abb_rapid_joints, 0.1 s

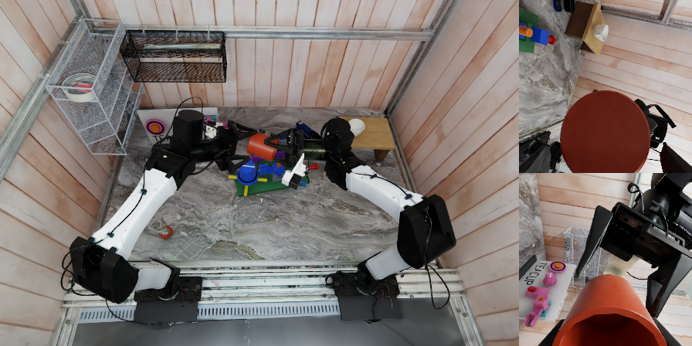R joints 25 86 58 27 -60 -100, 305 -2 319, 9 100 -1, -15 3 99, 66. L joints -24 74 70 -22 40 -85, 304 53 330, 37 -87 -33, 31 -22 92, 85. Camera -180 50 950, 54 -3 -84, -3 -100 2
T_ROB_R: MoveAbsJ [25.0,85.7,58.3,26.9,-59.5,-99.9], vmax, fine, tool0;
T_ROB_R: g_MoveTo 65.7;
T_ROB_L: MoveAbsJ [-23.7,73.8,70.3,-21.6,40.3,-84.6], vmax, fine, tool0;
T_ROB_L: g_MoveTo 85.4;

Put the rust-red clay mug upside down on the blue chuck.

T_ROB_R: g_MoveTo 60.5;
T_ROB_L: MoveAbsJ [-25.4,75.1,70.0,-18.8,37.6,-85.6], vmax, fine, tool0;
T_ROB_L: g_MoveTo 85.3;
